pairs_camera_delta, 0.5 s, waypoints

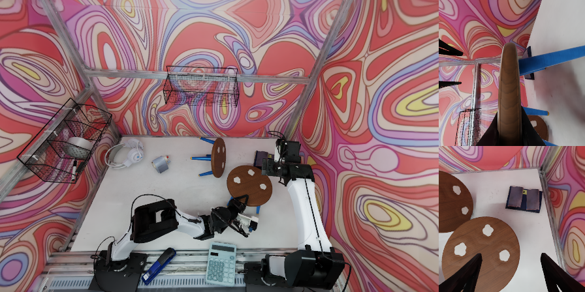R 238 91 791, 2 5 100, 100 8 -3, 81. L 120 241 834, 68 -47 56, -12 68 73, 20. Camera 915, 4 -67 -74

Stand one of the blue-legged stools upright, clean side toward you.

R: position x=+0 y=+0 z=+0 rotation rx=+0.0 ry=+0.1 rz=+0.0 grip=-1 | L: position x=+1 y=+13 z=+5 rotation rx=+1.0 ry=+5.6 rz=-0.3 grip=-20
